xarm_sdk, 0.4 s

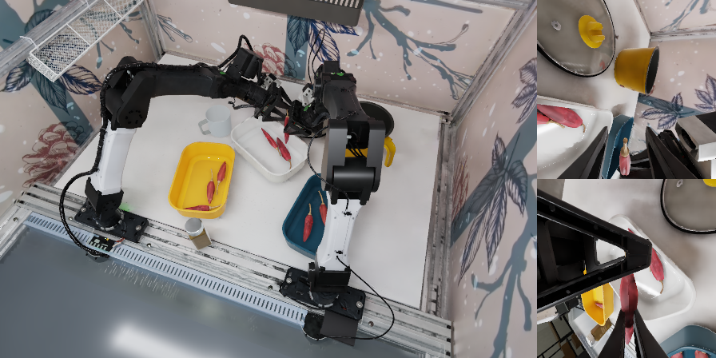R 366 -93 153, 4 59 -81, 21 -79 -57, 11. L 436 -71 149, 21 -83 -51, 14 -49 86, 47. Camera -252 -246 842, 53 18 -83, 33 -94 0
right.set_servo_cartesian([366.4, -93.5, 153.2, -144.7, -8.9, 8.8])
right.set_gripper_position(103)
left.set_servo_cartesian([436.4, -70.5, 149.2, 120.7, 0.8, 14.6])
left.set_gripper_position(419)

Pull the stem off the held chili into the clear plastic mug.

right.set_servo_cartesian([366.4, -93.6, 153.1, -144.8, -8.9, 8.8])
right.set_gripper_position(86)
left.set_servo_cartesian([438.9, -71.0, 143.8, 121.4, 0.6, 15.0])
left.set_gripper_position(372)
